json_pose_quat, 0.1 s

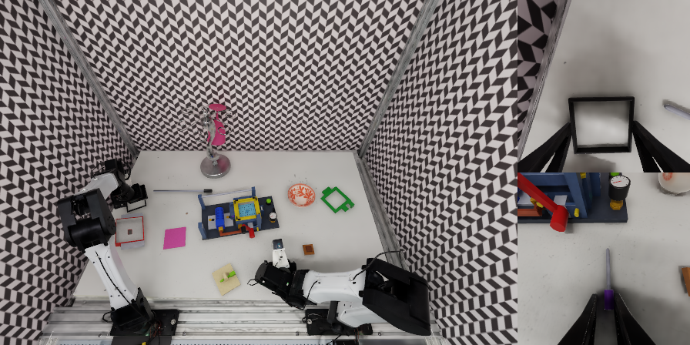R 180 -118 14, 68 13 -73, 17 -98 -1, 23. L 446 480 14, 24 11 -96, 41 -91 0, 79. Camera -107 -60 880, 63 0 -77, 0 -100 -1
{"right": {"position": [0.180, -0.118, 0.014], "rotation": [0.039, -0.926, -0.078, -0.368], "gripper": 0.023}, "left": {"position": [0.446, 0.480, 0.014], "rotation": [0.029, -0.969, -0.206, -0.132], "gripper": 0.079}}

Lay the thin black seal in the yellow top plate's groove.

{"right": {"gripper": 0.024}, "left": {"position": [0.444, 0.479, 0.046], "rotation": [0.028, -0.970, -0.206, -0.126], "gripper": 0.071}}
